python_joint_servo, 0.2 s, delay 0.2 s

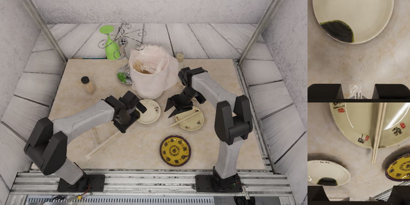R joints 19 115 92 -72 -24 80, 301 -85 112, -21 37 -91, -88 -47 2, 36. L joints -38 95 65 -50 -1 7, 228 135 66, 15 -9 -99, -70 -71 -4, 12. Camera -82 -18 866, 51 0 -86, 0 -100 0
right.servo_j([0.328, 2.005, 1.603, -1.252, -0.426, 1.400])
right.gripper.move(0.036)
left.servo_j([-0.666, 1.663, 1.130, -0.870, -0.022, 0.120])
left.gripper.move(0.012)

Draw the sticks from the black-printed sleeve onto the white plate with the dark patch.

left.servo_j([-0.852, 1.948, 1.498, -1.274, -0.041, 0.229])
left.gripper.move(0.006)
